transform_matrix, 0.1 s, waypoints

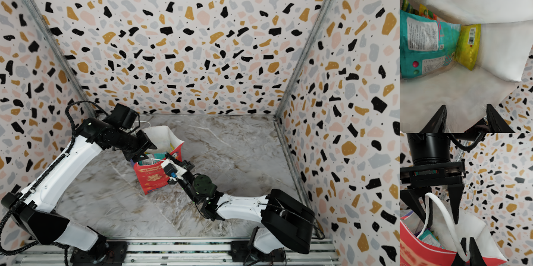R 260 35 288, 75 63 19, 52 -74 42, 5. L 292 108 271, 27 -44 -86, 48 -71 51, 47. Camera -126 -71 888, 64 -1 -77, -1 -100 1
right matrix: -0.408 0.517 0.752 0.260 0.221 -0.744 0.631 0.035 0.886 0.424 0.189 0.288; gripper: 0.005
left matrix: 0.837 0.477 0.267 0.292 0.546 -0.712 -0.440 0.108 -0.020 0.515 -0.857 0.271; gripper: 0.047

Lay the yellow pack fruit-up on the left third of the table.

right matrix: -0.404 0.513 0.758 0.260 0.227 -0.746 0.626 0.035 0.886 0.425 0.185 0.288; gripper: 0.004
left matrix: 0.834 0.496 0.241 0.308 0.547 -0.690 -0.473 0.073 -0.068 0.526 -0.848 0.240; gripper: 0.048
